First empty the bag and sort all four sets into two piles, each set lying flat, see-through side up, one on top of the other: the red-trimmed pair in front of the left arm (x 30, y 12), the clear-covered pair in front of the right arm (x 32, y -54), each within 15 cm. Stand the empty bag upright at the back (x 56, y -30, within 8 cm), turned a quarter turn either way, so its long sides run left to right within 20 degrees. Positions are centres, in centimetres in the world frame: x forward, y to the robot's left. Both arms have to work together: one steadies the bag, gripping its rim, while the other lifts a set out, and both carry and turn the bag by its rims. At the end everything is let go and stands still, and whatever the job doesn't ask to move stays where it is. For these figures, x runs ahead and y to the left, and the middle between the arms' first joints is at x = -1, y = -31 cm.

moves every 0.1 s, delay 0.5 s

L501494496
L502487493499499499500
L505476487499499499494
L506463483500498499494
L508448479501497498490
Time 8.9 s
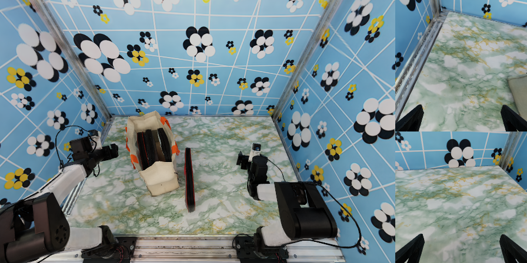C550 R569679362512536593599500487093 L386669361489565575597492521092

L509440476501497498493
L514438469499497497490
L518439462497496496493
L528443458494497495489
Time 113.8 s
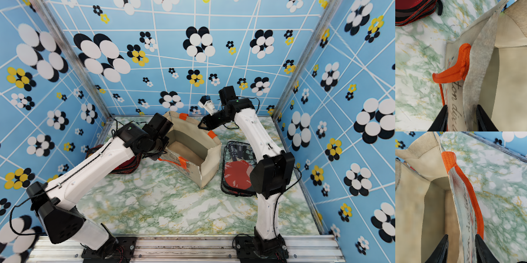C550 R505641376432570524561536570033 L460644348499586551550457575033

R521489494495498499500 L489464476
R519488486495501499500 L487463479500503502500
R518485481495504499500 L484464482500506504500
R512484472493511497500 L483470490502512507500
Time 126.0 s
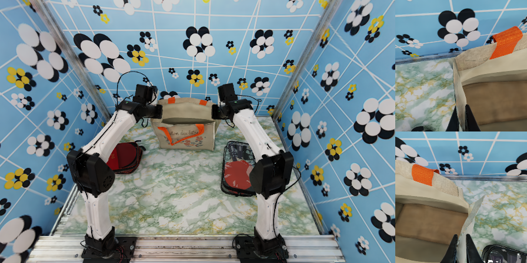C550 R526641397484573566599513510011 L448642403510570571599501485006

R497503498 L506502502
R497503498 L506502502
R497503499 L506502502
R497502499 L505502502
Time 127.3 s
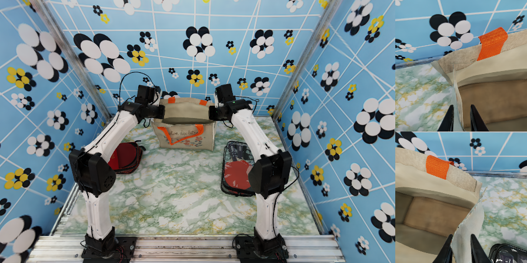C550 R521643395476575562597518515022 L452643404515568572598500480019

R509485499503503498510 L489491496499496501510
R507477495502502499510 L492483492499497501510
R507466490502501500508 L495472487500499501508
R507455487 L499461485
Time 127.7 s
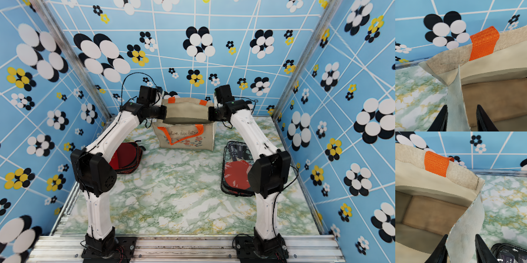C550 R520644395477576561597518515033 L454643403517568571597499478033

R508450484 L501450483503501499500
R508450481 L502442482505501498500
R509461473 L500449476505501498500
R508476468 L499464470503501498500
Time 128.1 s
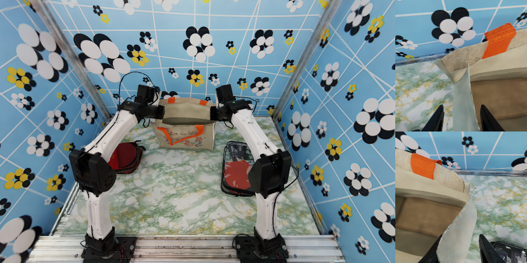C550 R524643395482576562598514511043 L450643402512571570598501481043

R509491460496498499500 L497473461
R510487456498498500500 L496465456505501498500
R509480459 L496457459508501497500
R507475464504498502500 L496454463510501496500
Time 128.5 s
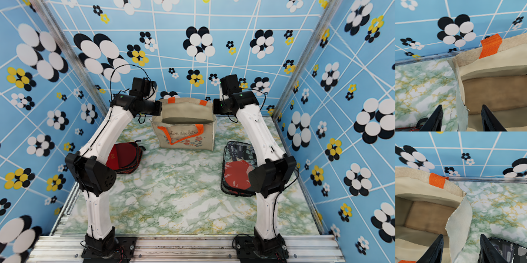C550 R526630393482573566598515511045 L449634399512571569598502482045

R505479473504498502500 L498459472510501496500
R503486479503498501500 L500469476509501497500
R500490488502498501500 L503474485508501497500
R498492494502498501500 L504474492509501497500
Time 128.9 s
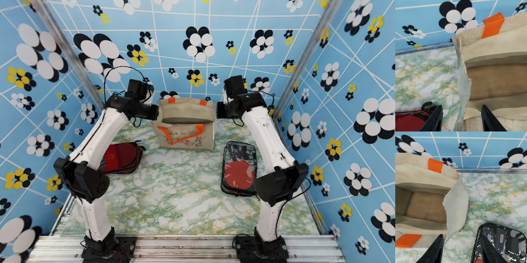C550 R530627382483577562599514510045 L446633389510576564598502482045

R497491497503498501500 L506472497510501496500
R497491497503498501500 L506472497510501496500
R498491497503498501500 L507471496510502496500
R498489497503498501500 L507469496510502496500
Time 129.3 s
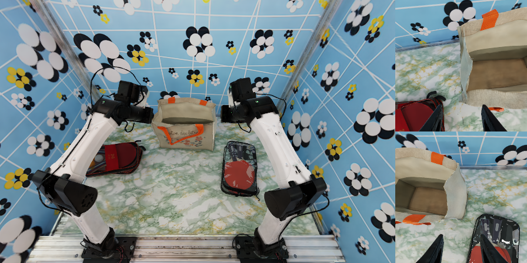C550 R532623374483576563599514510045 L443628381510575566598502483045

R498489497503498501500 L506471497509501496500
R498491497502498501500 L504480499506501497500
R498494499 L502491501503501498500
R498497500 L502499502
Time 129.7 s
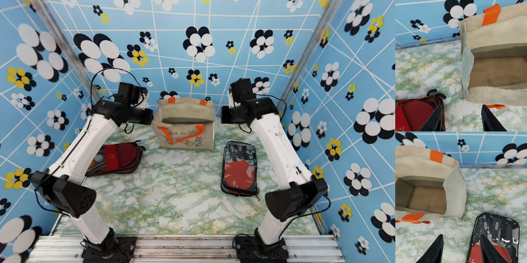C550 R533624373483576563599514510045 L443629380509575565598502483045

R498498500 L502501501
R498498500 L501502501
R499498501
R500498501
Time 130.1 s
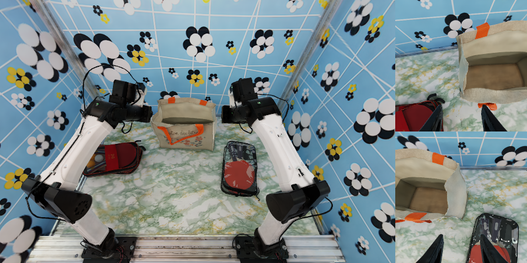C550 R533622372483575564598514510045 L444622378512569571598501482045

L501502501
hold
R499502500
R500502500
